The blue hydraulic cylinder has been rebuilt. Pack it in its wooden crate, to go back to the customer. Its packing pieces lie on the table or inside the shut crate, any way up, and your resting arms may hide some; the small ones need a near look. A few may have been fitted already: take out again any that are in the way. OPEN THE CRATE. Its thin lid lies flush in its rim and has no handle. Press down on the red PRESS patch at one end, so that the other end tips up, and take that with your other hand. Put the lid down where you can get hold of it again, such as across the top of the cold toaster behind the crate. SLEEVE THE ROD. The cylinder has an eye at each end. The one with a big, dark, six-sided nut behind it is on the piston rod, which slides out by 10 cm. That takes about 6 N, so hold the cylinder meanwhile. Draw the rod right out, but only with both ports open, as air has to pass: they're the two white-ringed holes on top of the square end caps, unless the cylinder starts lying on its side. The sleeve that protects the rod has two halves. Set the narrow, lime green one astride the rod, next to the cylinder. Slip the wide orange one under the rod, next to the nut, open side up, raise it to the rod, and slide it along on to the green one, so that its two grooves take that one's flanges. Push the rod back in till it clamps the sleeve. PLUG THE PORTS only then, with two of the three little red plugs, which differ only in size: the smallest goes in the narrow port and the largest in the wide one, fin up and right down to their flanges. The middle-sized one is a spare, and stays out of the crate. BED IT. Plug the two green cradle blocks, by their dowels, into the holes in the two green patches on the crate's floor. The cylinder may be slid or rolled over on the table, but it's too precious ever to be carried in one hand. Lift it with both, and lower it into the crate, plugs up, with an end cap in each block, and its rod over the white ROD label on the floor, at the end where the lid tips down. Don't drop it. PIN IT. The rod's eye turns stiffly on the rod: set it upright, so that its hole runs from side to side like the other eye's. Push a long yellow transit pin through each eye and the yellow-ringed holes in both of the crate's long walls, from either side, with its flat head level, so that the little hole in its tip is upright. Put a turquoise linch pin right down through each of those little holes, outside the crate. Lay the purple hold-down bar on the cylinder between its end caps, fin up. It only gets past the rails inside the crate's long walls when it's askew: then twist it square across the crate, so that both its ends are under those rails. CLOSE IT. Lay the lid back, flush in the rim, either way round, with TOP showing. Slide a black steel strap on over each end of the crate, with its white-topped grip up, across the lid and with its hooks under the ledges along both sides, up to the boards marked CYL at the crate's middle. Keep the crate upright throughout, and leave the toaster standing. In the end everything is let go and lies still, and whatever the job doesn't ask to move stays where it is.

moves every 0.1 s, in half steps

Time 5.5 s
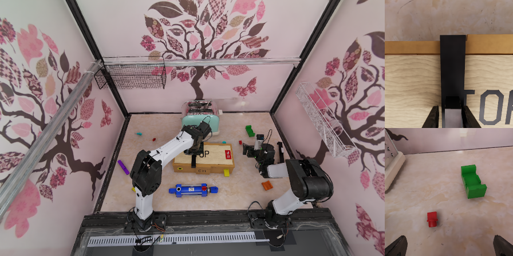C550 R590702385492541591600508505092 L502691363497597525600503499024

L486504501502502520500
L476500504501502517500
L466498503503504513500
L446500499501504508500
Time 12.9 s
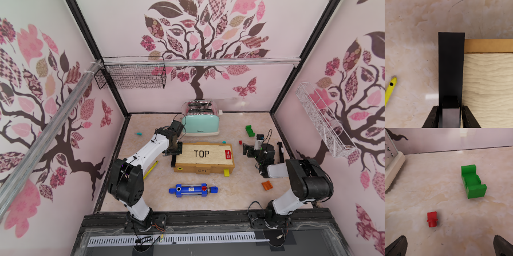C550 R590702385492541591600508505092 L475691364501597526600499498020

L500498500500500500483
L500500497500500500492
L500500497500500500493
L500500497500500500493
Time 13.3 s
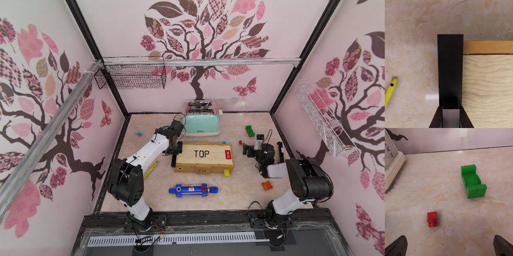C550 R590702385492541591600508505092 L475691364501597526600499498014

L498500499500500500493
L497500500498500506490
L496500502498500512490
L486500501499500517490
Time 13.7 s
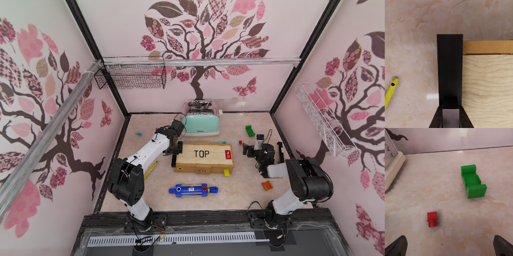C550 R590702385492541591600508505092 L475691364499597526600501498014

L476500501500500518490
L469500500500500516490
L463500500499500517490
L459496499500500513490
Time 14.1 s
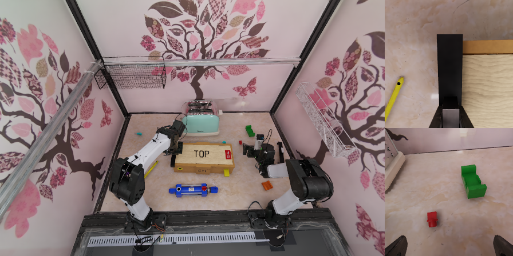C550 R590702385492541591600508505092 L474691364495596526600505497014

L453492500499500510490
L442490507499490507490
L434486513498480506490
L432484534502466504490
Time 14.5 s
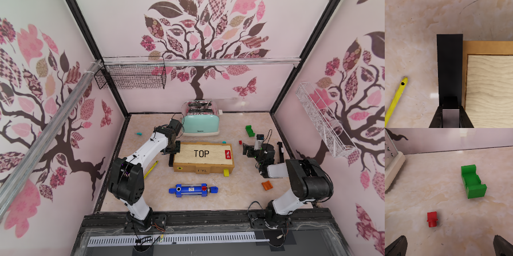C550 R590702385492541591600508505092 L469691365495597524600505501014

L434482554503454503490
L445496569507448498490
L453518565505446494490
L452542554502446494490
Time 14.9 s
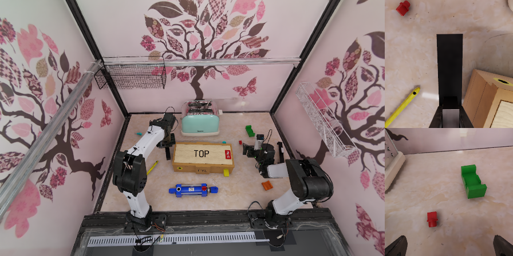C550 R590702385492541591600508505092 L461692376491597524597503525014

L449552554502446494490
L463534542504460495490
L468534536507466495490
L472534531507472498490
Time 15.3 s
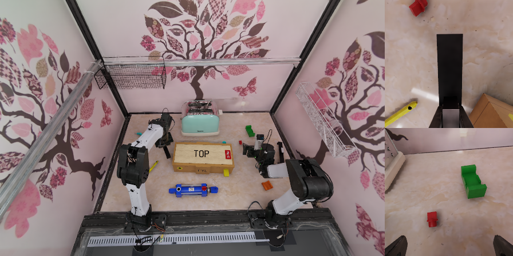C550 R590702385492541591600508505092 L456700381489597522590501543014

L473540529507474498490
L473544519501478498490
L477542509500484500490
L483538501499488502490
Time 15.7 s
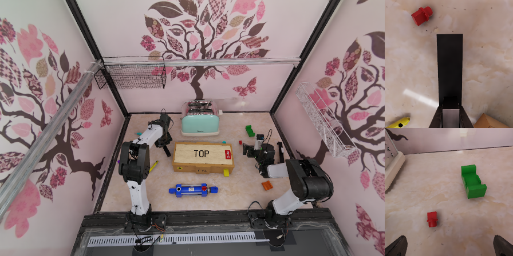C550 R590702385492541591600508505092 L453705385489597523586498551014

L487536497499492502490
L488534495497494503490
L487530494497494503490
L487528494497496503490
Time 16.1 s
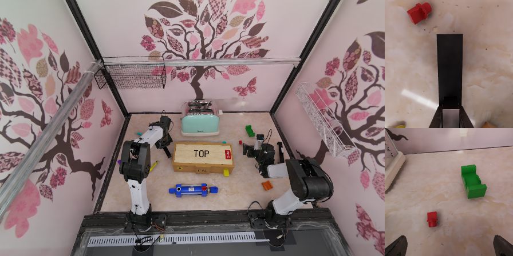C550 R590702385492541591600508505092 L453709386489597523586498552014

L487528494
L488530493497496503490
L486526491497496503490
L486520491496496502490
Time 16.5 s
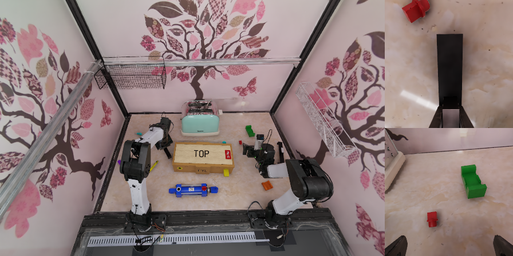C550 R590702385492541591600508505092 L453711386489596524586497552014

L488514493496496502490
L488510493496496502490
L488510493496496502490
L488508493
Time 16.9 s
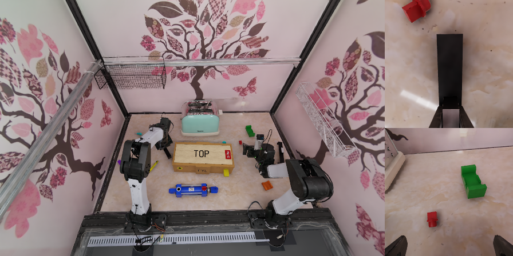C550 R590702385492541591600508505092 L453712386488597523585498552014

L489508491
L494508492
L496506492
L497504495
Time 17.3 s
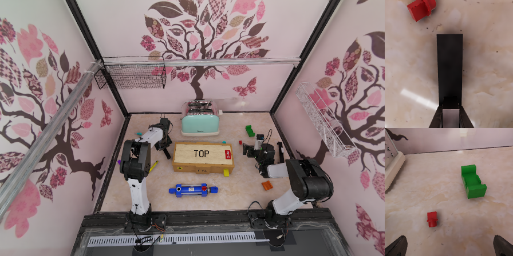C550 R590702385492541591600508505092 L452713385488597522585498553014

L498502496
hold
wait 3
R500500500500500500460 L500498500500500500526
R500500500500500500460 L502498501500500500526
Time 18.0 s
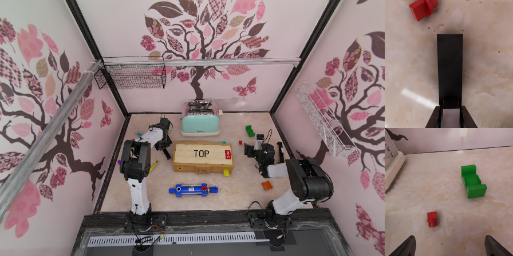C550 R590702385492541591600508505064 L452713385487597522584499554029

R481496510483500504460 L503482497500500500520
R465494520468500510460 L505466494
R447474526458498512460 L510438488500500494500
R441464521456500512475 L516410487501500490500
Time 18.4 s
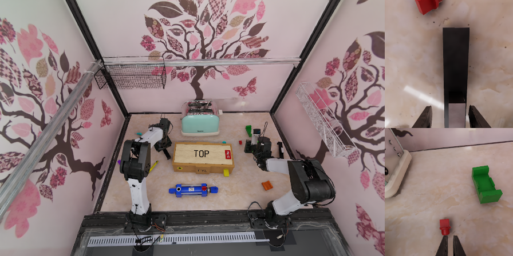C550 R584698390488550586599513506003 L451712383487597519584501554039

R440478497448500509493 L526404491510502472500
R440494476440502507500 L537410490518504457500
R441496458435502503500 L541430485520506449500
R440488450435504500500 L545452483518510444500
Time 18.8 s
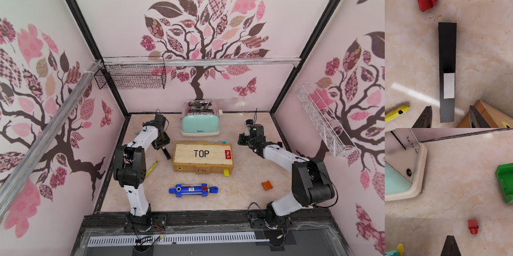C550 R571690391483566573598518506000 L454701381502597524582485555039

R465502452449506496500 L542470493516510456500
R468512442445506493500 L545466496519512456500
R467518431441506490500 L547456497523514454500
R475510445452506491500 L540454499522514461500
